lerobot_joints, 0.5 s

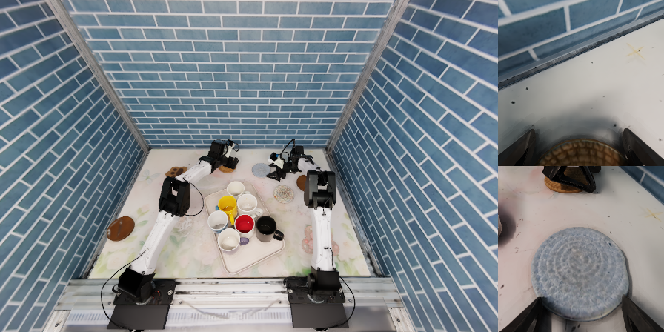R joints -1 153 122 -38 -54 -66, 561 -191 13, 24 80 -55, 96 -28 1, 74. L joints -19 164 142 -17 7 5, 653 37 14, 67 -38 -64, -49 -87 1, 85. Camera -56 -60 801, 64 -1 -77, -1 -100 1
{"right_j1.pos": -1.3, "right_j2.pos": 153.4, "right_j3.pos": 122.4, "right_j4.pos": -38.5, "right_j5.pos": -54.0, "right_j6.pos": -66.1, "right_grip.pos": 79, "left_j1.pos": -19.3, "left_j2.pos": 164.2, "left_j3.pos": 141.6, "left_j4.pos": -17.4, "left_j5.pos": 7.4, "left_j6.pos": 4.9, "left_grip.pos": 91}

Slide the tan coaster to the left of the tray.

{"right_j1.pos": 5.8, "right_j2.pos": 154.4, "right_j3.pos": 119.6, "right_j4.pos": -35.0, "right_j5.pos": -51.3, "right_j6.pos": -60.3, "right_grip.pos": 79, "left_j1.pos": -18.1, "left_j2.pos": 154.5, "left_j3.pos": 128.8, "left_j4.pos": -35.7, "left_j5.pos": 4.6, "left_j6.pos": 7.1, "left_grip.pos": 84}
